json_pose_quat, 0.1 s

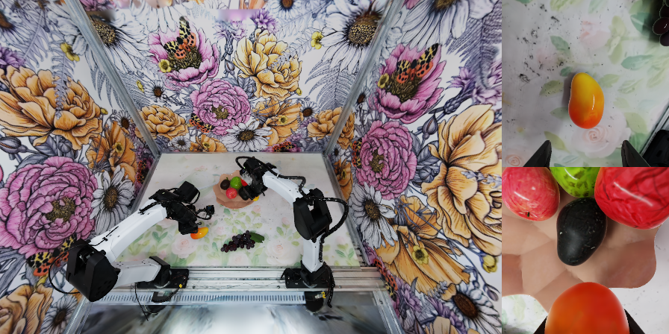R 353 -73 110, 21 17 -96, 63 -78 0, 50. L 187 188 118, 4 -16 -99, -95 -31 1, 61. Camera -131 -58 889, 65 0 -76, 0 -100 0
{"right": {"position": [0.353, -0.073, 0.110], "rotation": [0.045, -0.934, -0.329, -0.129], "gripper": 0.050}, "left": {"position": [0.187, 0.188, 0.118], "rotation": [0.051, 0.806, -0.587, 0.061], "gripper": 0.061}}

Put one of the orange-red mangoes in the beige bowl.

{"right": {"position": [0.394, -0.016, 0.119], "rotation": [0.064, -0.928, -0.317, -0.186], "gripper": 0.010}}
